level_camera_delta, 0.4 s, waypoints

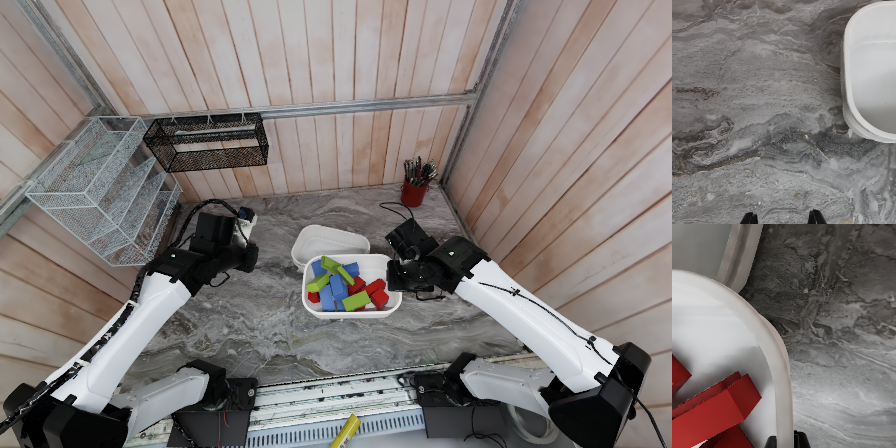R 139 612 306, -16 93 34, 99 17 0, 6. L -246 590 392, 12 75 65, 96 9 -28, 24. Camera 805, -2 78 63, 100 3 0

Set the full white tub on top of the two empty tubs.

R468459586500528491494 L500500500500500500501
